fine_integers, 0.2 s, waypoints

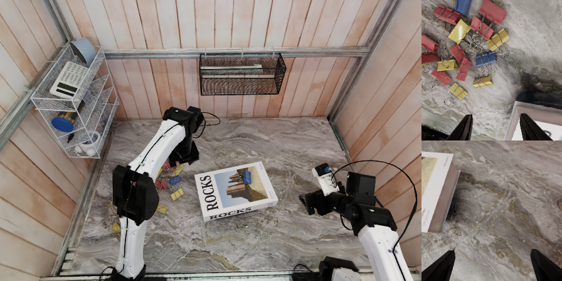R 248 -296 149, 65 23 -72, 33 -94 -1, 88. L 375 158 158, 5 12 -99, 34 -93 -10, 52. Camera -118 60 886, 64 -1 -77, -3 -100 -1
24772,-29572,14922,-27597,-4691,-11090,8817,37475,15785,15798,-29827,-5265,-993,5190

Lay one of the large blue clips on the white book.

24780,-29577,14939,-27599,-4693,-11109,8833,37257,17660,13921,-28240,-8203,-538,5252
